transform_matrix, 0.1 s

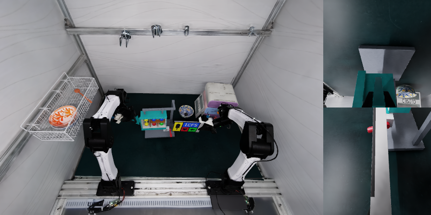R 317 -200 125, 1 79 -62, 100 0 2, 4. L 365 228 147, -2 -42 -91, 100 5 -4, 10. Camera -125 64 865, 64 -2 -76, -1 -100 1
right matrix: -0.015 1.000 0.013 0.317 0.619 -0.001 0.785 -0.200 0.785 0.019 -0.619 0.125; gripper: 0.004
left matrix: -0.064 0.998 -0.017 0.365 0.907 0.051 -0.418 0.228 -0.416 -0.043 -0.909 0.147; gripper: 0.010

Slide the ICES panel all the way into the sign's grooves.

right matrix: -0.014 1.000 0.012 0.317 0.619 -0.001 0.785 -0.200 0.785 0.018 -0.619 0.125; gripper: 0.000
left matrix: -0.023 0.999 -0.033 0.361 0.909 0.007 -0.417 0.228 -0.417 -0.040 -0.908 0.147; gripper: 0.000
